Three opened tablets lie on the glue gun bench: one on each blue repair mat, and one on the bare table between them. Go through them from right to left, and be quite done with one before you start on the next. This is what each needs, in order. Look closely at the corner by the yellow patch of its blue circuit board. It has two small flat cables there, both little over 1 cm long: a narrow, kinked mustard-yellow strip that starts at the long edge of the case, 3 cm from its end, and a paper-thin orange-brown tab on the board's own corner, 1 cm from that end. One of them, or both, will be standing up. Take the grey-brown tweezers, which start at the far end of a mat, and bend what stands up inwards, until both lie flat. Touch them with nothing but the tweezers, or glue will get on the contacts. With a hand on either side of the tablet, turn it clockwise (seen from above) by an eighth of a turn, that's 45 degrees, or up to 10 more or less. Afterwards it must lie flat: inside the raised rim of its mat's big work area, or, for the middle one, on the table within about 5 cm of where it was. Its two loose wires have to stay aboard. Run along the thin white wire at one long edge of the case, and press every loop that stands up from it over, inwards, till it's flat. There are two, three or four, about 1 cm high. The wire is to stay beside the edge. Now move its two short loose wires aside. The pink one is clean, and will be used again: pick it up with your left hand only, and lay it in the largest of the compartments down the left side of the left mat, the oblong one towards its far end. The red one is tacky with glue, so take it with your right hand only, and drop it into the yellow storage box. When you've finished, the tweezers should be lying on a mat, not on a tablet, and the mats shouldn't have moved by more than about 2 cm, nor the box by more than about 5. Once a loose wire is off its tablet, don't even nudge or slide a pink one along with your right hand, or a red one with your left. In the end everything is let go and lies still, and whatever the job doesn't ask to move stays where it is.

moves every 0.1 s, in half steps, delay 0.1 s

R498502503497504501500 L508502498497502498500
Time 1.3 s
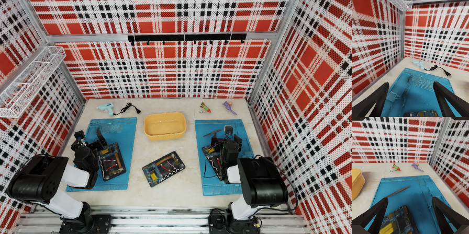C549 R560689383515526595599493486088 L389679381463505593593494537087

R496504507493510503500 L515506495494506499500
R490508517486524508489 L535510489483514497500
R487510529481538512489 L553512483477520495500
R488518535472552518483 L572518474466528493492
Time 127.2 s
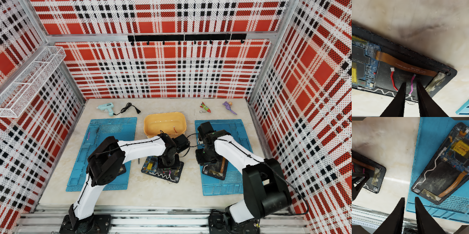C549 R529700350487599510598511518019 L488716348499600500600501509020

L497512501
L497510501
L497510501
L497510501499500502495
L497510501499500502495
L497510501499500502495
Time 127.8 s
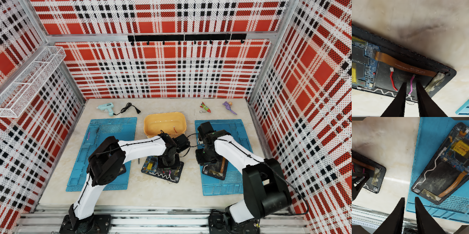C549 R529700350487599510598511518019 L488716348499600500600501509017

L496510500499500502495
L497510498499500502495
L497510498499500502495
L497510498499500502495
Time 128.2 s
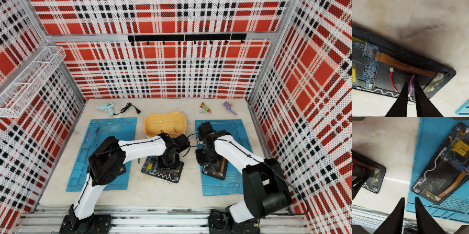C549 R529700350487599510598511518019 L488716348499600500600501509009

L497510498499500502495
L497510498499500502495
L497510498
L497510498
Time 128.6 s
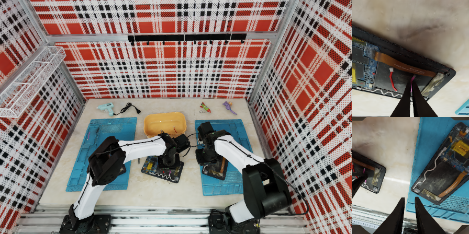C549 R529700350487599510598511518019 L488716348499600500600501509002

L497510498
L497510498
L495506492499500502508
L493502489
L490488482502500497500
L488476474503500495500
L488458474507500493500
L490438478508502491500
L490424489510500487500
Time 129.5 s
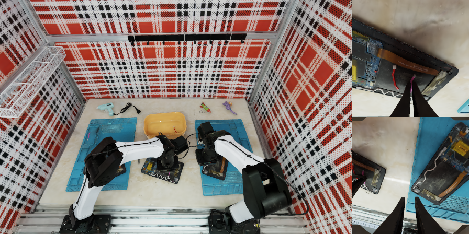C549 R529700350487599510598511518019 L486716345500600500600500509002

L489412503512500484500
L488418509511500486500
L485430509509500489500
L486450508505500491500
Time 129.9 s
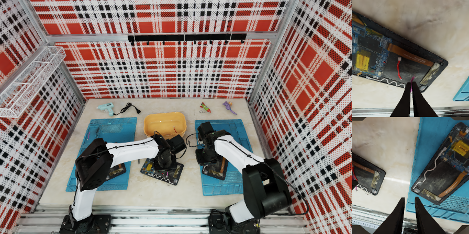C549 R529700350487599510598511518019 L485708345505600504599495509002

L485460505503502495500
L492462502503502495500
L497460501504502493500
L499460502504502493500
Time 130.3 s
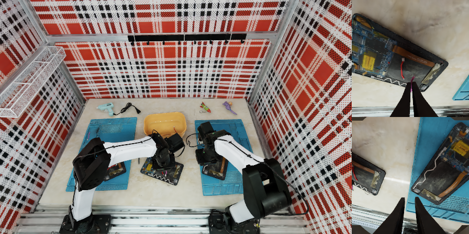C549 R529700350487599510598511518019 L484708345504600503599496510002

L499460502504502493500
L499462502504502493500
L499472502503502495500
L499488502
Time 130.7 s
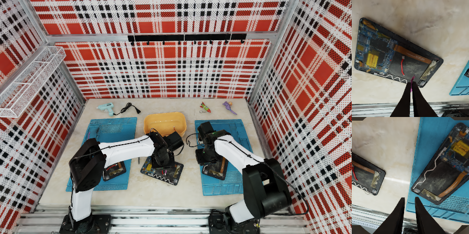C549 R529700350487599510598511518019 L484703346507600505599492509002

hold
L500506500
L500506500
L500504500
L500504500
L500504500
L500504500
L500504500
L500504500
L500504500
L500504500
L500504500
L500504500
L500504500
L500504500
L500504500
R484504499 L486496508
R467510501498502499500 L472490515
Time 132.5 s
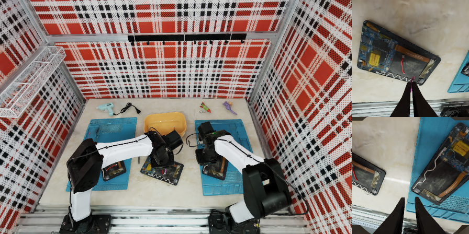C549 R529700350487599510598511518019 L484703346507600505599492508002

R423516499497504498500 L431480535501498503500
R384518501498506496500 L399470550
R354512504498508496500 L370464563503498502500
R345508508498514496500 L360460571
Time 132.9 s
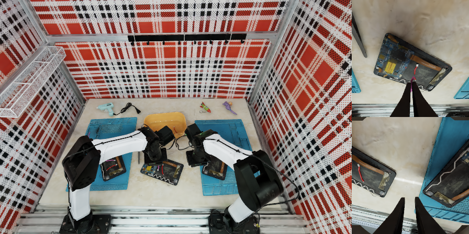C549 R516702349489599506597510520019 L472704352504600503599496513002

R349506508498520496500 L360468571506504499500
R357510503497520493500 L362476568504508500500
R385522495495520492500 L363482566503510502500
R411534492494518491500 L365480567504510500500
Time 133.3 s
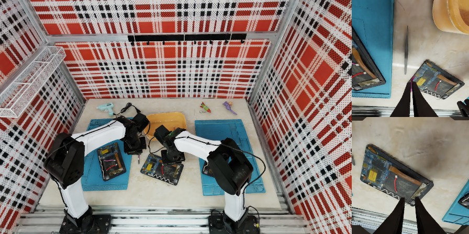C549 R485704352489599506598509518019 L444702367502600504598497519002

R451534491494516491500 L365480567504510500500
R476530493496512491500 L366480573504510500500
R495518492499508494500 L369480579503512502500
R501508494500504496500 L370486582503512502500
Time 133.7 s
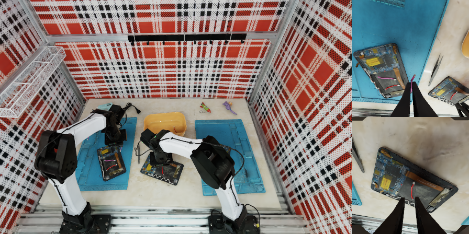C549 R478708351492600504599507512019 L419700379501600505598498521002

R503504495 L368492576502512504500
R502504497 L366492573501510503500
R503506495 L367490575501510503500
R503506495 L367490575501510503500
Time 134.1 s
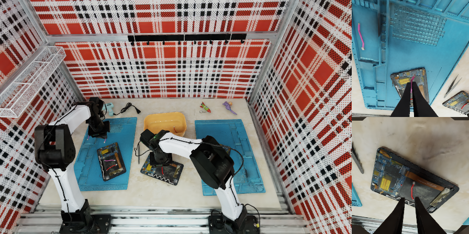C549 R478708351492600504599507511019 L398701391500600505598499522002

R501506494 L386504563500510504500
R502504497 L404518549498508503500
R502504497 L439538530496508502500
R504504498 L459550521496508502500
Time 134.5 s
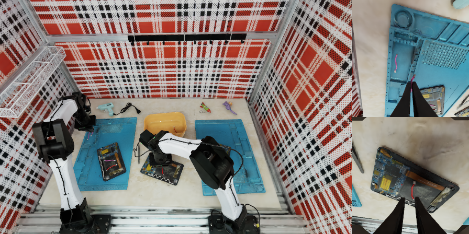C549 R478708351493600505599507511019 L377704402498600506597500522002

R504504498 L480548513494508501500
R504504498 L487540518
R504504498 L492526521501504503500
R504504498 L493520519501502503500
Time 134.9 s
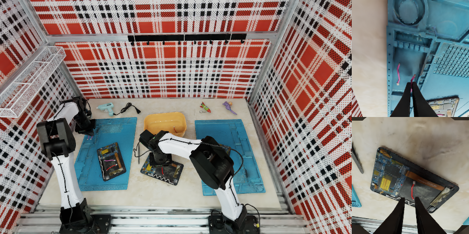C549 R478708351493600505599506511019 L374714402500600499598500519002

R502504497 L493516519
R502502497 L493516515499500502500
R501502498 L494508513499500502514
L494506513501500503506
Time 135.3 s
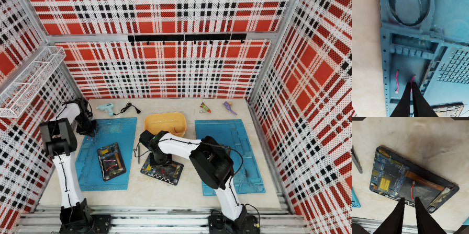C549 R478709350493600505599506511019 L374717403500600497598500519007

L494500510
L495494509505500503500
L496472510510500504500
L498452508514500504500
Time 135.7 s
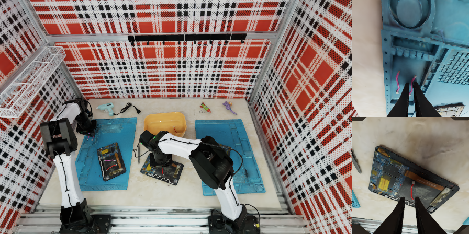C549 R479709350494600505599506511019 L374717403500600497598501519007

L498428508518500504500
L496406510522500506505
L495402516524500507505
L496412514522500506500
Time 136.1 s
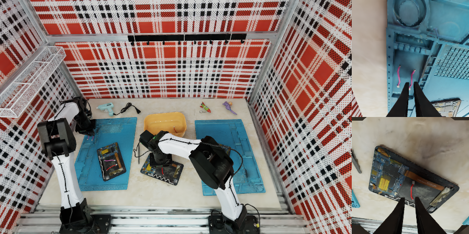C549 R479709350494600505599506511019 L374712402499600501598501519010

L496440510516500505500
L497462505510500504500
L497472505508500502500
L497472505508500502500
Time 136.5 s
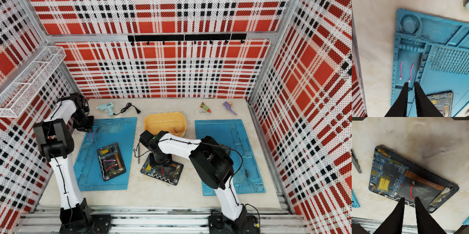C549 R479709350494600505599506511019 L374706403498600505598501519011

L497472505508500502500
L497472505508500502500
L498470508508500502500
L498474508508500502500
L497482505
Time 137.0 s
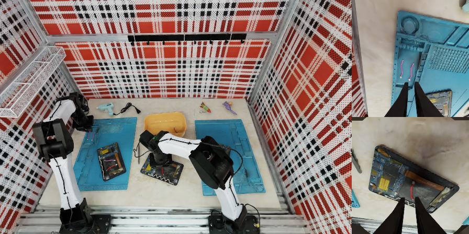C549 R479709350494600505599506511019 L374704403497600507598501519011

L498494503
hold
L500504500
L500504500
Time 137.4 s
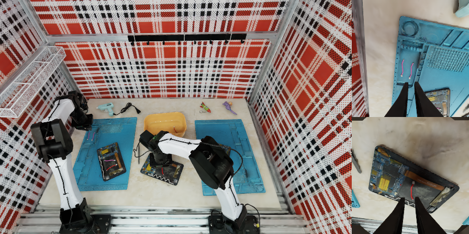C549 R479709350494600505599506511019 L374702404497600509598502519011

L500504500
L500504500
L500504500
L500504500
L500504500
L500504500
L500504500
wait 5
R501504498
R501510498498500499500
R502520497496500495500
R503530495494500494500
R503534495494500494500
R502528497494500494500
R498524499
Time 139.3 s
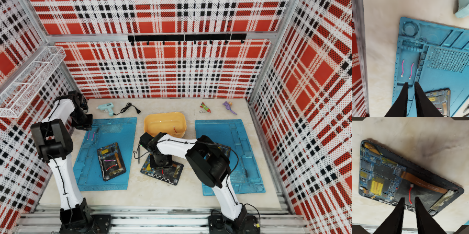C549 R480714349498600501599502511019 L374702404497600509598502519011

R497522501498500496500
R494518501498500496500
R494518501
R499516502
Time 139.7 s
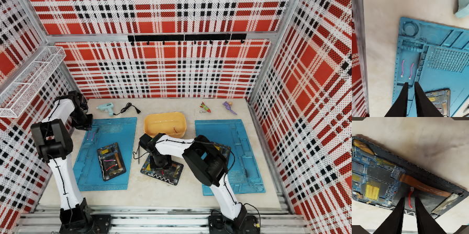C549 R479716350499600500599501511019 L374702404497600509598502519011

R503514499
R503514499
R503514499
R503514499498500499495
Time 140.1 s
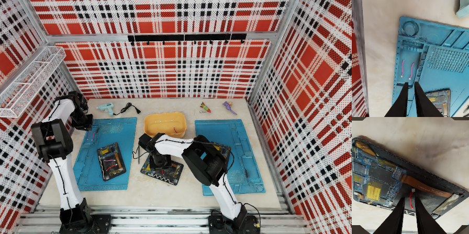C549 R479716350499600500599501511019 L374703404497600509598502519011

R503512499498500499495
R503512499498500499495
R506512499499500497495
R506512499499500497495
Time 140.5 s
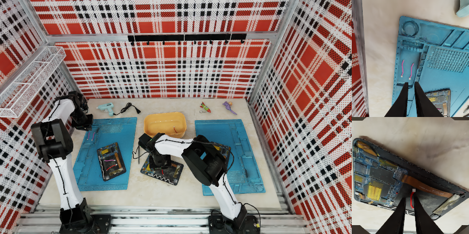C549 R478716350499600500599501511014 L374703404497600509598502519011

R504512498499500497495
R504512498499500497495
R505512496498500499495
R505512496497500498495
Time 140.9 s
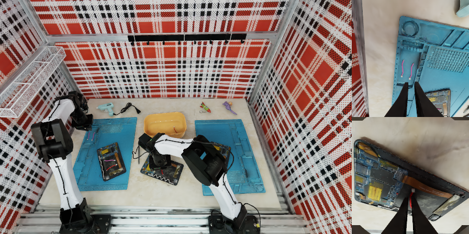C549 R478716350499600500599501511004 L374703404497600509598502519011

R508512495
R508512495
R506512494
R506512494
R506508494498500499508
R506504494
R506490494501500503500
R508478495504500505500
R508458495506500509500
R508440495509500512500
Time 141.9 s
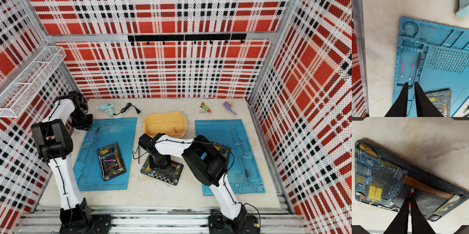C549 R478716350498600501599502511002 L373702404497600509598502519011

R511426502510500514500
R509412515514500516500
R508414526514500516500
R510424525510500514500
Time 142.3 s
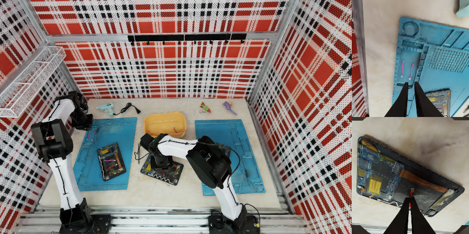C549 R480711349495600504599504511002 L373702404497600509598502519011

R512440519506500509500
R506446513506498509500
R499446509506498509500
R496446510508498510500
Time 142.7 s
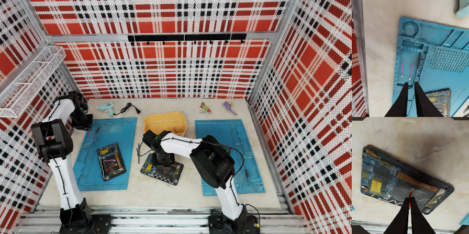C549 R482710351496600503599504510002 L373702404497600509598502519011

R495446509508498510500
R494446510508498510500
R494450510508498510500
R492460509506498509500
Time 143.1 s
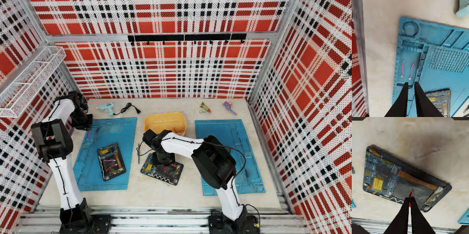C549 R482706351494600505599506511002 L373702404497600509598502519011

R497478505504500505500
R500496500
R501504498
R501506498
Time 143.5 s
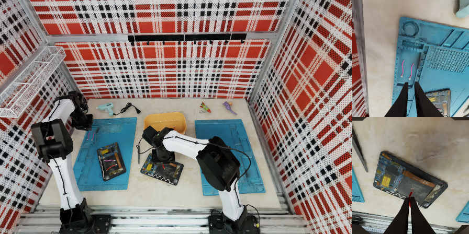C549 R481703352491599507599508511002 L373703404497600509598502519011

R501506498
R501504498
R501504498
R500504500
R500504500
R500504500
R500504500
R501504498
R502504501
R501504498
R501504498
R501504498
R501504498
R502490508500498500500 L517492492503502499500
R502474515503496499500 L533486485507502500500
R502442546509490501500 L578480461518504502500
R499414574514484499500 L616460449531504503500
R502420612523476500500 L646446449545504504500
R511448631526468495500 L653448465556502504500
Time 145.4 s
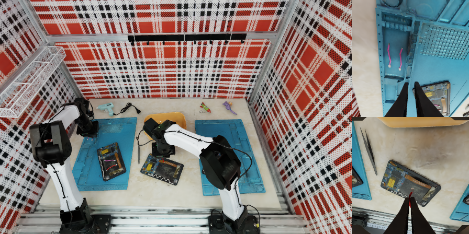C549 R480691363486598514598512515002 L389704391497599511599501514011

R520484644528462489500 L648466469559498503506
R519500653530460490500 L644482464556494501506
R510500659534456495500 L644484464555494499505
R503494664538456500500 L644480464556492497500
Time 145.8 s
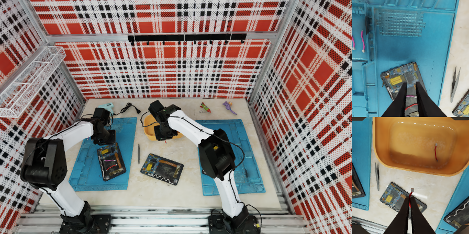C549 R484690386486596524595507530002 L416703379496595532600502507018

R495498649537458501500 L639478466557490495500
R489510632531462503500 L634480465555488494500
R485536589519470500500 L605496475549484493500
R482558559510476499500 L579510483543482491500
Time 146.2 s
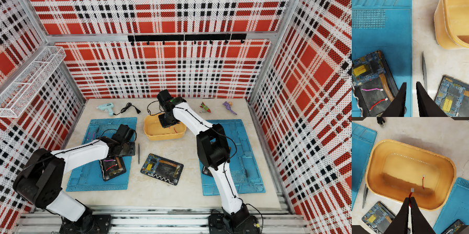C549 R486692407482592535590502544002 L441704369499586551600501501019

R481572531502482497514 L543512498533482492500
R478574520499488497500 L520516505525482494500
R482554517498492499505 L505508510518486494500
R484538514500494500500 L498500508513488494500
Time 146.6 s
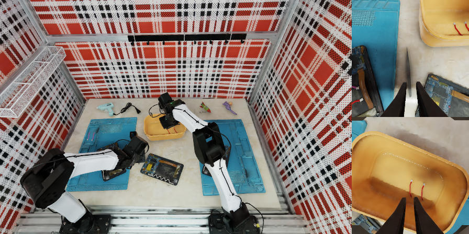C549 R486704409483594531587500548015 L447707368497580560600499506019

R484506514503494502504 L497496505509492496500
R484482514507494504500 L497498501507494497500
R484448514512496507500 L497500498506496499500
R485424512514496508500 L497500498506496499500
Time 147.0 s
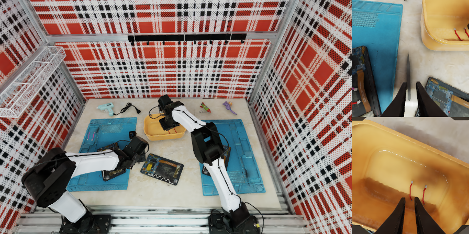C549 R486705410483594530587500549017 L447707369497579561600497509019

R486398510515496509500 L497502498
R486370510519496512500
R486370510519496512500
R489386507517496510500
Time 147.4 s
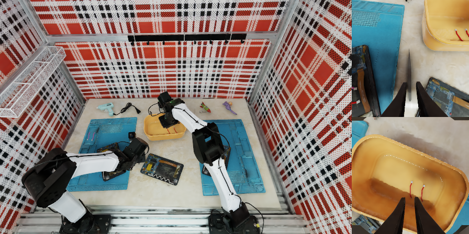C549 R485696411481592534587500549017 L446707369496578563599497510019

R491422504512496507500
R494452499507496504500
R494464499507496504500
R492462502509496505500
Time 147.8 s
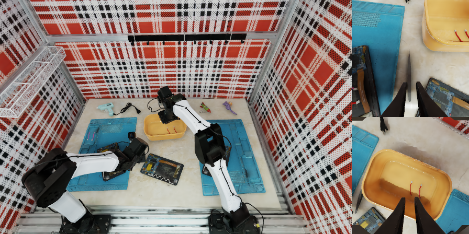C549 R485691411480591535587500549017 L446707369496578563599497510019

R491462504509496505500
R491462504509496505500
R491464504509496505500
R492470505507498504500
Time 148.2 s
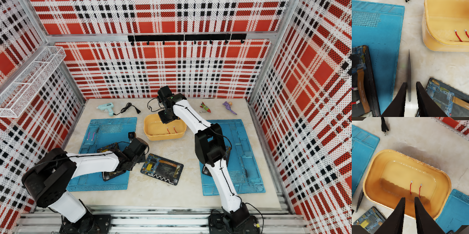C549 R485688411479591536587500550017 L446707369496578563599497510019

R492480505505498503500
R493490503
R496500502
R494500501
